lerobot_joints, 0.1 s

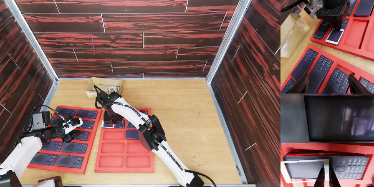R joints 47 149 144 -79 -3 47, 348 83 46, 3 11 -99, 1 -99 -11, 6. L joints 12 67 37 -27 43 72, 283 245 126, 52 -59 -61, -85 -40 -34, 65. Camera -109 -79 879, 63 1 -77, 0 -100 -1
{"right_j1.pos": 47.4, "right_j2.pos": 149.4, "right_j3.pos": 144.4, "right_j4.pos": -78.9, "right_j5.pos": -3.2, "right_j6.pos": 46.9, "right_grip.pos": 7, "left_j1.pos": 12.0, "left_j2.pos": 66.6, "left_j3.pos": 37.2, "left_j4.pos": -27.4, "left_j5.pos": 43.3, "left_j6.pos": 71.8, "left_grip.pos": 73}

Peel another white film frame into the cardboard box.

{"right_j1.pos": 47.7, "right_j2.pos": 145.4, "right_j3.pos": 144.2, "right_j4.pos": -79.3, "right_j5.pos": -3.0, "right_j6.pos": 46.8, "right_grip.pos": 0, "left_j1.pos": 12.0, "left_j2.pos": 66.6, "left_j3.pos": 37.2, "left_j4.pos": -27.4, "left_j5.pos": 43.3, "left_j6.pos": 71.8, "left_grip.pos": 72}
